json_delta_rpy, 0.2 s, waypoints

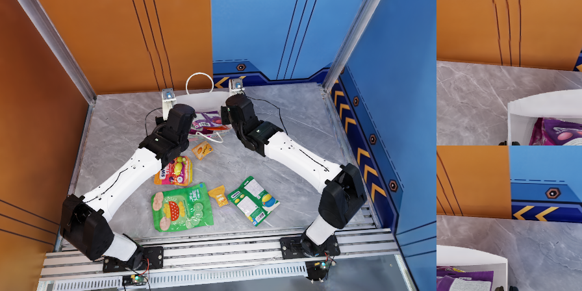R 440 -59 283, 91 12 -39, 12 -99 -3, 3. L 411 145 288, 90 20 -38, 19 -98 -7, 3. Camera -125 19 954, 51 -3 -86, -7 -100 -1

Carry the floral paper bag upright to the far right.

{"right": {"position": {"x": -19.6, "y": -43.5, "z": 35.6}, "rotation": {"roll": -0.3, "pitch": -1.9, "yaw": -1.9}, "grip": 0.00}, "left": {"position": {"x": 4.0, "y": -40.9, "z": 23.4}, "rotation": {"roll": -3.9, "pitch": -0.9, "yaw": -2.5}, "grip": 0.00}}
